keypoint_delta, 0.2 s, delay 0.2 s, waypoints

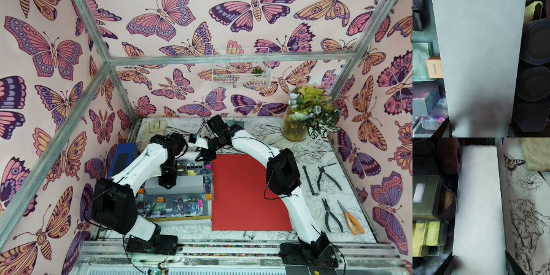R -69 767 521, -73 68 -5, -4 4 100, 48. L -185 757 383, -14 99 -5, -5 4 100, 49. Camera 885, -3 77 63, 100 4 0

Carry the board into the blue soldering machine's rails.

R499510498496499544500496454 L499515499502498460497502548
